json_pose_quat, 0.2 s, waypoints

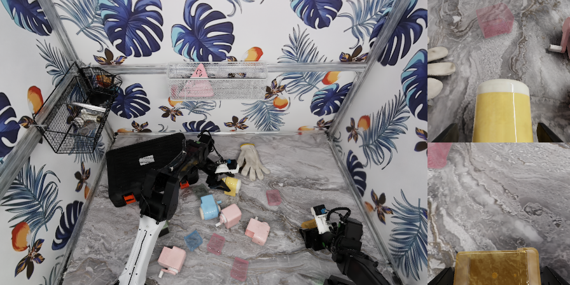R 235 -322 17, 68 14 -72, 21 -98 1, 82. L 420 -20 62, -23 -74 -64, -96 30 1, 71. Camera -96 56 872, 67 -1 -74, -2 -100 0
{"right": {"position": [0.235, -0.322, 0.017], "rotation": [0.036, -0.922, -0.097, -0.374], "gripper": 0.082}, "left": {"position": [0.420, -0.020, 0.062], "rotation": [0.346, 0.538, -0.727, 0.250], "gripper": 0.071}}

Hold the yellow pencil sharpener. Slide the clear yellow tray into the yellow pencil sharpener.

{"right": {"position": [0.235, -0.321, 0.017]}, "left": {"position": [0.420, -0.020, 0.060], "rotation": [0.348, 0.539, -0.726, 0.249]}}
